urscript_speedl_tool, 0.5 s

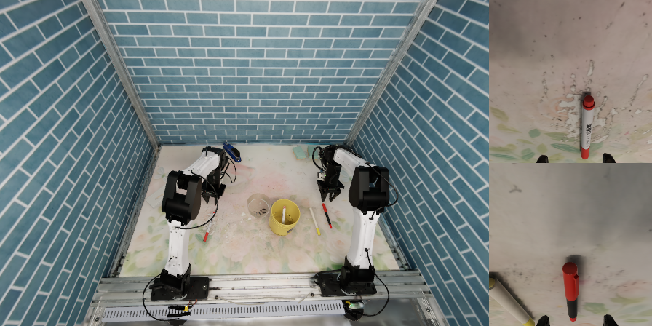R 395 824 468, 2 92 -39, 100 0 4, 33. L -134 803 439, -12 94 -31, 97 5 -23, 34. Camera 876, 1 77 64, 100 -1 0

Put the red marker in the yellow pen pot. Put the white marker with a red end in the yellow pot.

speedl(in_tool([0.000, 0.000, 0.000, 0.00, 0.00, 0.00]), a=5) # right
rq_move(161) # right
speedl(in_tool([-0.016, 0.000, 0.013, 0.00, -0.01, -0.01]), a=5) # left
rq_move(158) # left
